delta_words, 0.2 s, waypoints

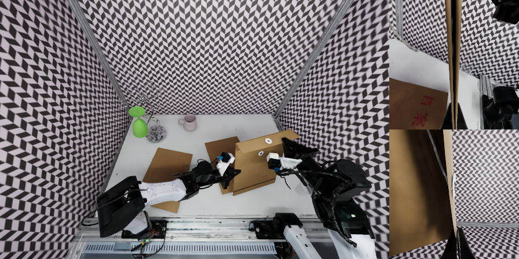R 335 434 290, -22 8 97, -3 -100 7, 2. L 185 591 238, 96 11 24, 26 -35 -90, 2. Camera 798, -1 78 63, 100 1 0

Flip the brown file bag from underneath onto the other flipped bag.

R right 1 down 3 near 1 tipnear 1 tipleft 1 close 2 L left 3 down 4 near 4 cw 1 tipleft 2 close 2
